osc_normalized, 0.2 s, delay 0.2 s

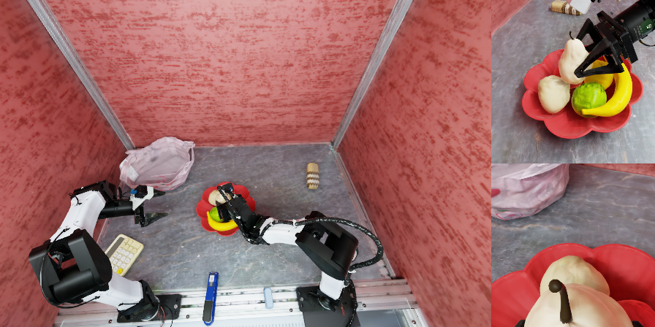R 348 49 111, 76 48 -43, 50 -86 -9, 58. L 292 262 204, 27 -87 -40, -96 -26 -9, 80. Camera -62 -17 865, 62 -3 -78, -5 -100 0

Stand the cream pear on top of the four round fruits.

[0.000, 0.000, -0.013, -0.003, 0.002, -0.010, 0.64, 0.000, 0.000, 0.000, 0.000, 0.000, 0.000, -0.69]
